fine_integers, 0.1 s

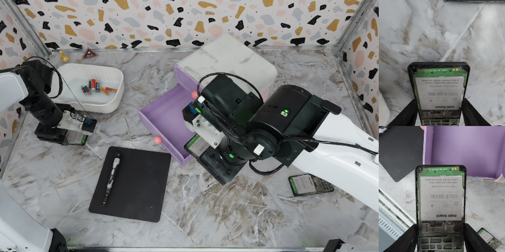R 204 -55 215, 19 21 -96, 75 -66 0, 56. L 340 378 55, 0 0 -100, -100 10 0, 57. Camera 7 -5 697, 50 3 -87, 3 -100 -2
20440,-5490,21530,-27303,-12417,-3960,5644,34017,37803,5462,-21099,23261,-36,5669

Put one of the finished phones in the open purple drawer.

26489,-406,21907,-27599,-11310,-4705,1586,34016,37805,5466,-21105,23280,-24,1570
